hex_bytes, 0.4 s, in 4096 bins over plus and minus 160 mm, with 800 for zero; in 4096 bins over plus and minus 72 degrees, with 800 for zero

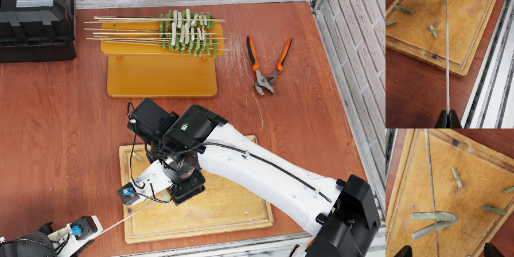R 31 732 206, -7 100 -3, -53 -1 85, 66. L -132 766 88, 60 70 38, 53 0 -85, 1. Camera 872, 9 91 40, 99 -10 0

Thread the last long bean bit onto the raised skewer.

783B4C8FD7ED7BF9593E68098027FC800800800FFF
